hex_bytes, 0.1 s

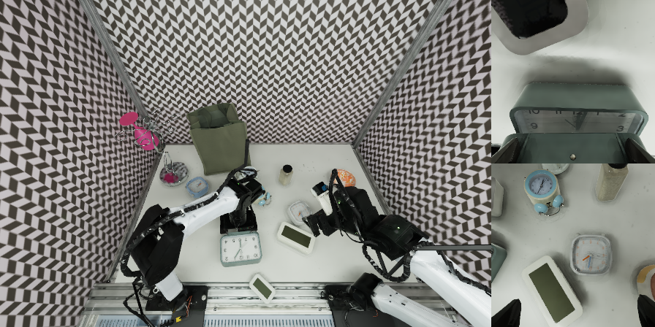R 233 600 266, -30 78 55, 86 -2 50, 92. L -33 711 244, 0 99 -14, 99 1 11, 84. Camera 794, -1 78 63, 100 1 0

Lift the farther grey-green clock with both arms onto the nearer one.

7FE8058057FE7F780C0068017FB803800800800414
